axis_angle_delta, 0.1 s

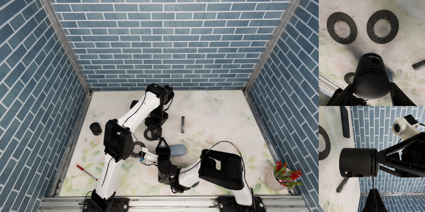R 266 45 145, 100 3 0, 0 2 100, 2. L 327 75 162, -7 4 -100, 76 -64 -8, 56. Camera -130 62 889, 64 0 -77, -1 -100 0

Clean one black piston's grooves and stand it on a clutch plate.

right position: 0.0 0.1 0.2; rotation: 0.59 -0.09 0.80 0.1; gripper: 0.0
left position: 1.1 -0.7 0.1; rotation: -0.02 -0.11 0.99 28.2; gripper: 1.5
